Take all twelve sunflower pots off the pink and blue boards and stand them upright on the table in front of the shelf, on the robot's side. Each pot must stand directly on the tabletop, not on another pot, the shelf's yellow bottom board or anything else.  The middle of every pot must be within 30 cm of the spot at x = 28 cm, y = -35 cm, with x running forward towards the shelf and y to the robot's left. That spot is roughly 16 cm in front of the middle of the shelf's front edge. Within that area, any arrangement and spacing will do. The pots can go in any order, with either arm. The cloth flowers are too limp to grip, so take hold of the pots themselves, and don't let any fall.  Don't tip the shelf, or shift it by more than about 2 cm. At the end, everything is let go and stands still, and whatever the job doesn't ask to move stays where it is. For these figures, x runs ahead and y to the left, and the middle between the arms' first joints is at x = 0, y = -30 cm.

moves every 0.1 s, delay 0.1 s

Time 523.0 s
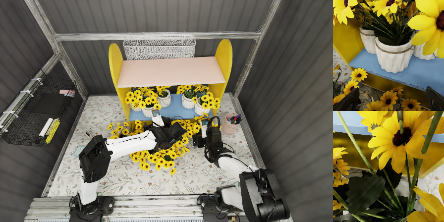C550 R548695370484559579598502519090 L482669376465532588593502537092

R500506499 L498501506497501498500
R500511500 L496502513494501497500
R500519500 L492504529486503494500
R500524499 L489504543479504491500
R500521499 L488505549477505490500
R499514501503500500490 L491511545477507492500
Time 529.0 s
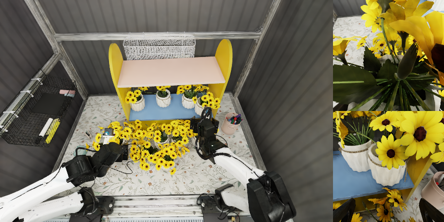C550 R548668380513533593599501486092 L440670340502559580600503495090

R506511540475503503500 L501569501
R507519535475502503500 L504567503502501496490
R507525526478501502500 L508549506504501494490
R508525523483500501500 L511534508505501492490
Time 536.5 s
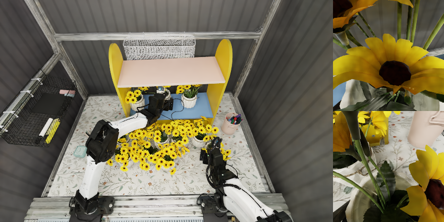C550 R562704348515557581598501481089 L495672421521535591597500477092

R500506497 L501506504498501502481
R501507495 L501505502498501502481
R501509494496500499500 L501505501498501502485
R501510494496500499500 L501505501499501502485
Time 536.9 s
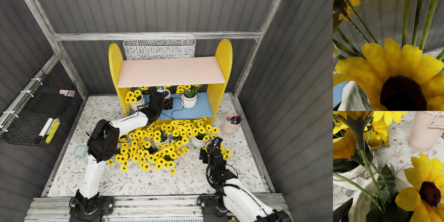C550 R562703349514555583598503481092 L495673423522535591597500477088

R501510494496500499500 L501505501499501502485
R501507493496500499500 L501505501
R501503493 L501505501
R500496488 L500500499
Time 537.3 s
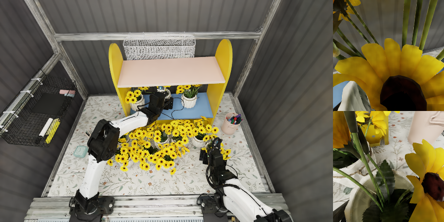C550 R562705348515556581598502481092 L495673423522536591597501477088

R499492484 L499495498
R497484476 L497490488
R498480471496502499500 L495485479
R500470469495503499500 L489483455
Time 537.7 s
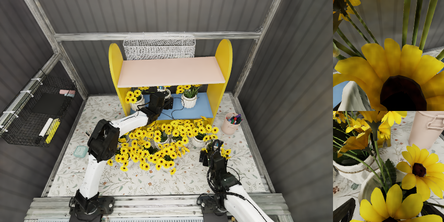C550 R560700344512553584599503484092 L495673423522536591597501476088

R504465468493504498500 L483481434
R508455473493505497500 L482479416
R509447479494505496500 L483477411
R505452497497504495500 L482475412504499497490
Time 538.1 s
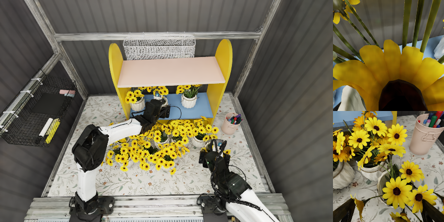C550 R557681338509553584599506486092 L490672399523542588596505473088

R498461512499501494500 L479473414505497495490
R488476532503498494500 L480473416506498494490
R478479548508494496500 L481473416506498492490
R470478562514491499500 L484473417507500491490
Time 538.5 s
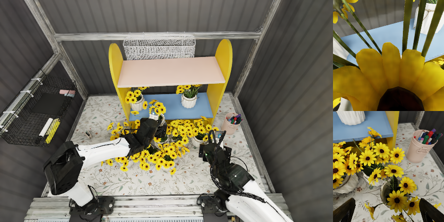C550 R555674343512554583599500485092 L486673373526544586594508468088

R463476570518488501500 L486473418507500490490
R460475577520486502500 L487477419507501490490
R460475582521485503500 L487483420506501491490
R465475581520487504500 L486495426504501492490
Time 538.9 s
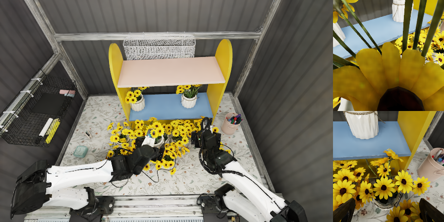C550 R547676363508549587600497493092 L486670343536542583590507457088

R469469580520489505500 L484506434504499492490
R475462569520491506500 L482522455503496492490
R481464559518493505500 L482532472504493492490
R487473542513495504500 L484526491504491491490
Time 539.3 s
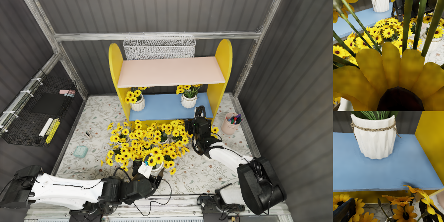C550 R540676387499540592600498501092 L484680317545543578584509446088

R491480531509496503500 L489516501504490489490
R493483519506497502500 L495496505504491486490
R495484512505498502500 L498485506505492485490
R496486508504498501500 L498481505505493487490
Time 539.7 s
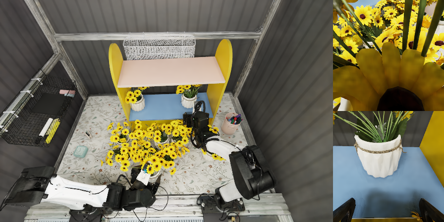C550 R538675393497536593600500503092 L482688317542544579586510449088

R497488507504498501500 L497483505505494489490
R497489507503499501500 L495486505504494491490
R498489507503499501500 L495486505504494491490
R498491506 L494487504504495493490
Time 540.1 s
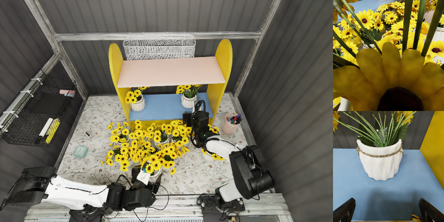C550 R538673394496534594600500504092 L483687317543541581587506451088

R499495503 L495489503503496494490
L497491503502497496490
L499495502
hold
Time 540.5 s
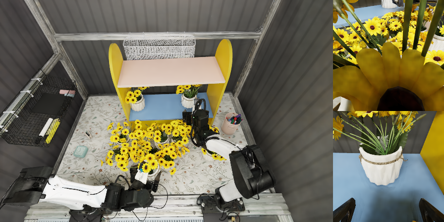C550 R537672395496532595600500504092 L482684318542536583589502454088

hold
hold
hold
R499500506498500500500 L501509500
R497500512497500500500 L501517500
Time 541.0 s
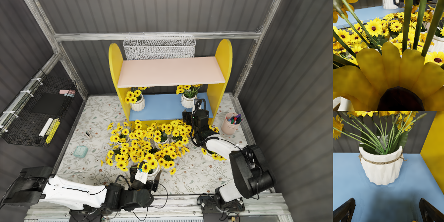C550 R537672395496532595600500504092 L481684318542536584589502455088

R493500525493500500500 L500535500
R490503533489500499500 L499551500
R491507535488500499500 L500551499
R493511532487500499500 L503541499500501497490
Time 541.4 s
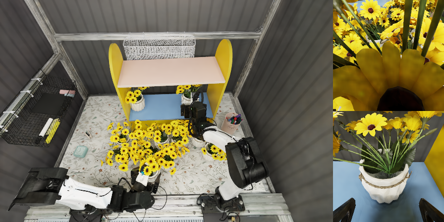C550 R534667407496534594600500504092 L479698319539538584589508455088

R497517524489500499500 L508525499500501493490
R498517520490500500500 L508517498500501492490
R499516515492500500500 L506512498500501493490
R499512514494500500500 L504510499500501495490
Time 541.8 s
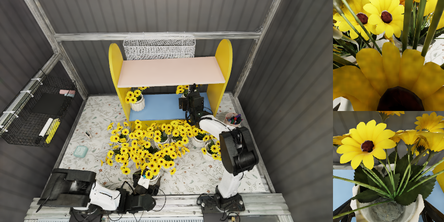C550 R533669416496540591600500504092 L481706318541537584589505455088

R500510509496500501500 L501509499500500497490
R500509506496500500500 L500508499
R500509502496500500481 L498507500500500500514
R500507500497500500481 L498505500500500500505
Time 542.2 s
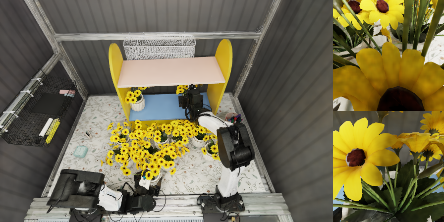C550 R533670420496541591600500505090 L482708318542536584589502454088

R500507498497500500483 L497505500
R500507498497500500483 L496508499499501503500
R500507498497500500483 L495511498498502505500
R500507498497500500490 L495512498498502506500
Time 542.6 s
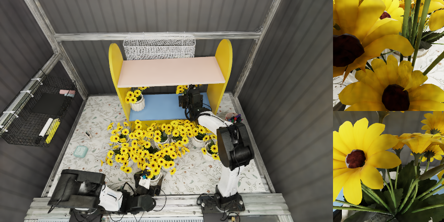C550 R533670420496541591600500505090 L483706319542533585590499456091

R500507498497500500490 L495512498498502506500
R500507498 L496510498499502505500
R500502497 L497505496499502504500
R500497496 L497500494
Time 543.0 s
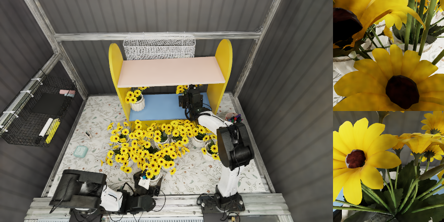C550 R533670420496542591600500505090 L482708319541534584590501456092

R501492486 L495492488
R501487476 L493484485
R502485451 L490475481
R503483429 L486471481501497499500
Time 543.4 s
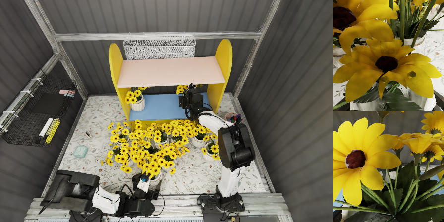C550 R534669415496545589600500505090 L480705313544537582588502452092

R504480414 L486464483501496500500
R502477410504501501490 L486458486502495501500
R501477411506502502490 L485449493503495502500
R502476413507503502490 L483443497504495503500
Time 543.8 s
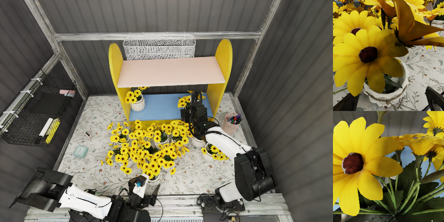C550 R534669385494550586600499508090 L479694306546537581587498451092

R501479416508503503490 L482443512504490504500
R500484418508504503490 L483445524505486505500
R501500428507505502490 L481457550505476506500
R504515439505506502490 L479465571505468505500
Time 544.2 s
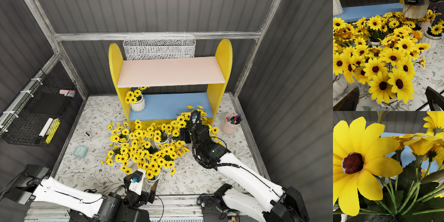C550 R530666360488547587599499513090 L478679309539537584591497459092

R509539459505509501490 L481473585505462504500
R512554473505510502490 L485479587504461504500
R512557489507510503490 L489481588504462503500
R507547501510509507490 L489480588505462502500
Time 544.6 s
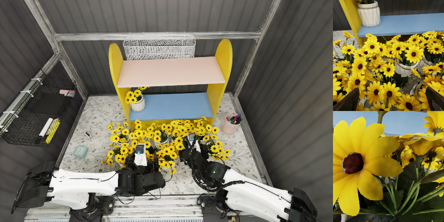C550 R530685343491552585599493515090 L473674337499537593600502500092

R500520509512508512490 L486481588505464501500
R493499513514507514490 L482483586505467501500
R491481513515506515490 L476487578504474502500
R491474513515505514490 L474490570504481503500
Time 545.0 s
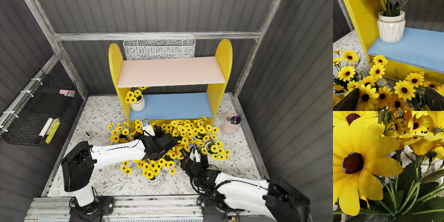C550 R533701341495554584599490512090 L471672367464536586592500539092

R496477509512505511490 L478493554503489504500
R498481507510504508490 L484493544503495504500
R500484505509504507490 L491491533503498503500
R500484505509504506490 L497489525503500502500
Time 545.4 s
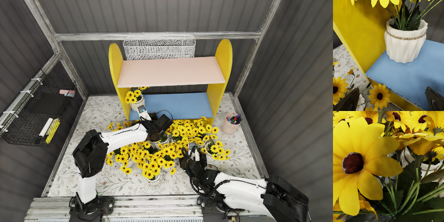C550 R531699343493550587599495511090 L462674385450535579585502552092

R500485505508503506490 L501490516502501502500
R500487505506503505490 L503490511
R500492503504502503490 L503491507
R500497501 L502492506
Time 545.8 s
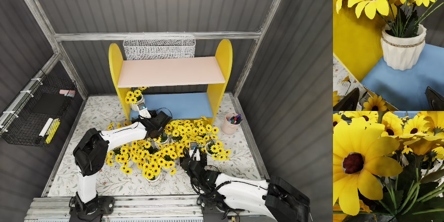C550 R531696344494543590600499508090 L462673389451534580586503551092

L502492505
R499502499 L502492505
R499502499 L502493504
R500503499 L501495503
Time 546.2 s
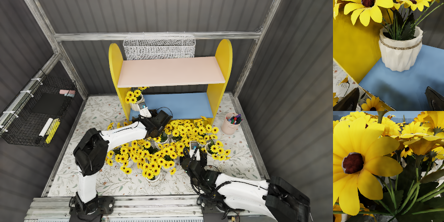C550 R531695344494542591600500506090 L463672389451533581586503551092

R500502499 L499498501
R500502499
R500502500
R500502500
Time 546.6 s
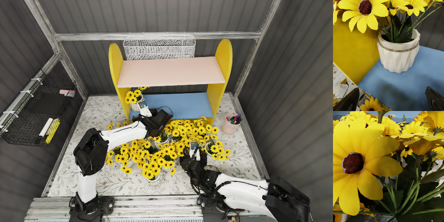C550 R531695344494542591600500507090 L463671390451533581586503551092

hold
hold
hold
R500505500
R500509500
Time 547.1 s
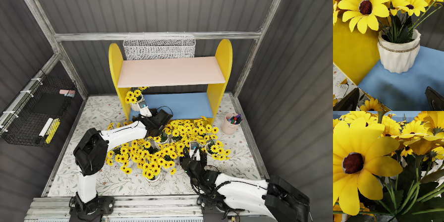C550 R531695344494542590600499507090 L463671390451533581586503551092

R499517500
R498520500
R496516501501499503490
R495509503503499505490
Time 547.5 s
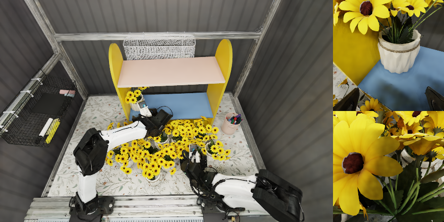C550 R533703343497546589600494507090 L463671390451533581586503551092

R493502505504499507490
R493500505504499507490
R494501503502499504490 L498501507498500498500
R496501501501499503490 L496501514496500497500
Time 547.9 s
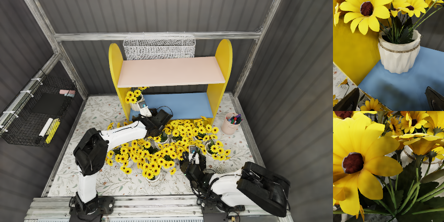C550 R532705344495544590600498507090 L463671390451532581586503551092

R498503500 L491502530491500493500
R499504500 L490503543485501490500
R499504500500499500514 L491505545484503491500
R500504499 L492509540484505493500
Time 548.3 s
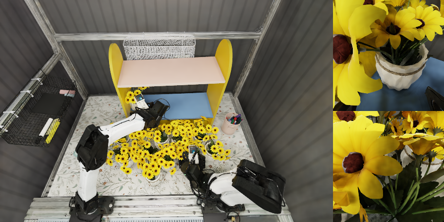C550 R531705344494542590600500507090 L458669401450539577583499555092

R501504498 L496513528486506496500
R502505497 L496514524488506499500
R503504495498499498500 L497512520491505500500
R503503494498499497500 L497510517493504500500
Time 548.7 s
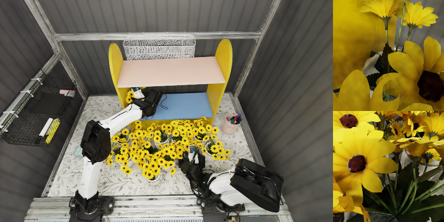C550 R530705345493541591600502507092 L456670412453547574584500554092

R504499490498499497500 L499507513495504500500
R504496485498500497500 L500505510496503499500
R506492479497500496500 L500504507497503499481
R508490476497501495500 L500504506497502499481
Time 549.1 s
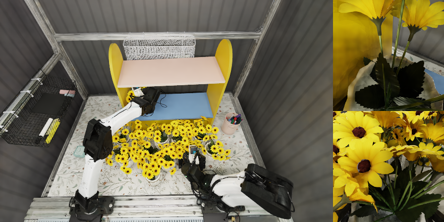C550 R530701341490539591599504509092 L455671416453549573585502553090

R510485475496502494500 L501504503497502499484
R512483476496503492500 L501504503497502499484
R516473479496504491500 L501499502497502499484
R519464482497505490500 L502494501497502499490
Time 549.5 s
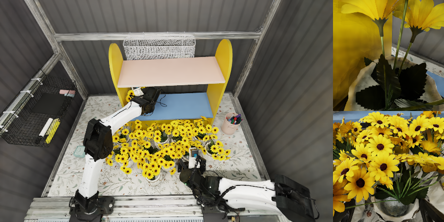C550 R527691334485539591599510512092 L455671416454550573585502552090

R522451489497505489500 L505489491498502499490
R524442495498505489500 L509484481
R530443511499504488500 L517482458
R533447524500503488500 L523480436
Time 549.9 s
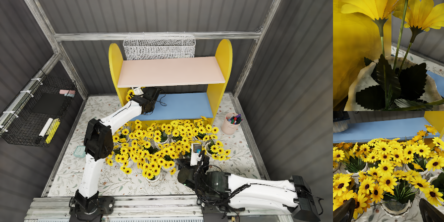C550 R528671333488539591599512508092 L455671414453551572585503552090

R539452535500501487500 L531477416
R533450538499496488500 L532476409
R527443538499491491500 L533475413504500498490
R523436538501487494500 L532473419505500498490
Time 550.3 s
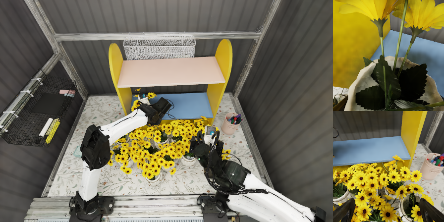C550 R544657345503538592600506494092 L467670391458555572588507547090

R521432536501485495500 L542474436506505498490
R519433536501484496500 L552473452507510498490
R515438532501483496500 L557474469508514497490
R514445527500484497500 L559481480507517498490
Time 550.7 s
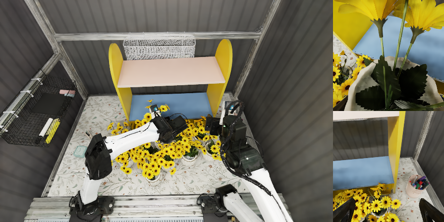C550 R559633358507534594600503492092 L485668371467555577593505537090

R508459519499485498500 L542489474506518500490
R504467513498486499500 L530490466505518500490
R499480507497488500500 L509488451505517499490
R497487504497490500500 L495477441505516496490
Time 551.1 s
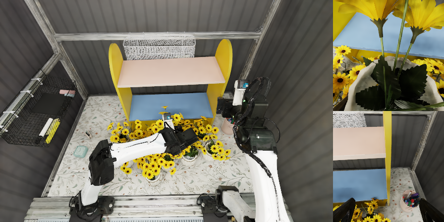C550 R567618367502533594600501498092 L498672361480555581598508519090

R494493498498492500500 L489468450506511492490
R493496496498494500500 L490466465506507491490
R494499496498495500500 L495473484505503491490
R495499496498496500500 L495483494504500494490
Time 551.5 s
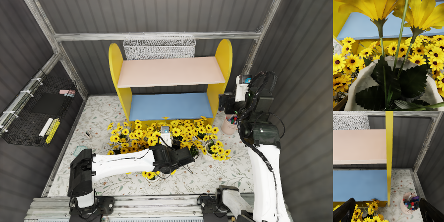C550 R567616369498534594600501502092 L496669344492554584600508504090

R496499497499497500500 L496485498504499495490
R496499497499497500500 L497483499504499495490
R497498497 L497483499504499495490
R498499498 L497483499504499495490
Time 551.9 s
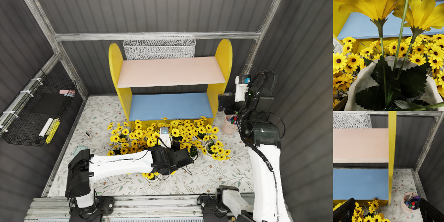C550 R567616368496535594600501504092 L495669344493554584600507504090

L497484500504499495490
L497486500504499496490
L498491501503499498490
L499497501
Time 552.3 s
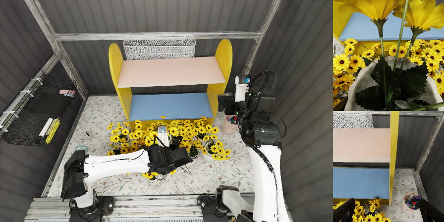C550 R566616368494535593600501506092 L494665344495553585600502505090

hold
hold
L506502494501503501490
L512503488500507501490
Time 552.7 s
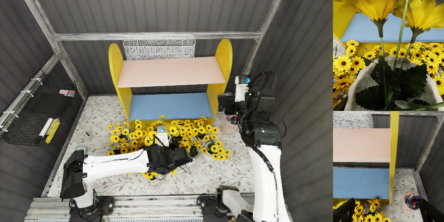C550 R566616368494535593600501506092 L494664344494552585600502505090

L529504470500517501490
L543503456500525500490
L552509446499531500490
L557515443498533499490
